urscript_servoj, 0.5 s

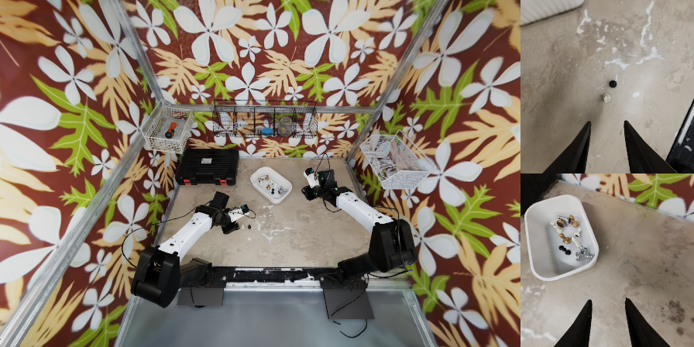R joints 13 86 58 -21 -7 -8, 388 -186 138, 59 27 -76, 41 -91 -1, 45. L joints -17 70 40 -42 19 44, 220 176 83, 19 -41 -89, -90 -43 1, 45. Camera -116 66 895, 63 -1 -78, 0 -100 1
servoj([0.2316, 1.5079, 1.0141, -0.3703, -0.1193, -0.1315]) # right
rq_move(130) # right
servoj([-0.3027, 1.2152, 0.7026, -0.7252, 0.3400, 0.7631]) # left
rq_move(129) # left

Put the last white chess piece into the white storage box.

servoj([0.1895, 1.4252, 0.9586, -0.4219, -0.0918, -0.1209]) # right
rq_move(128) # right
rq_move(128) # left
